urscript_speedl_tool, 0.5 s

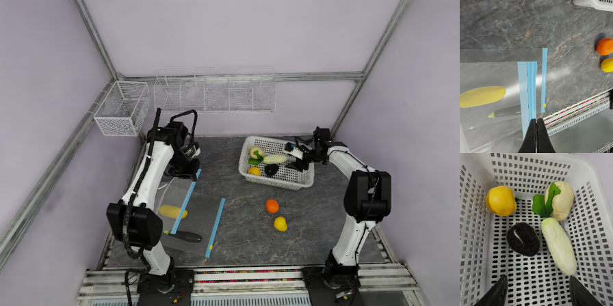R 286 755 588, -59 72 36, 29 -22 93, 66. L -136 648 416, 28 96 3, 93 -27 -23, 3. Camera 886, 0 77 64, 100 0 0

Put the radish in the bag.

speedl(in_tool([-0.025, 0.052, 0.034, 0.00, 0.05, -0.22]), a=5) # right
rq_move(77) # right
speedl(in_tool([0.000, 0.000, 0.000, 0.00, 0.00, 0.00]), a=5) # left
rq_move(255) # left
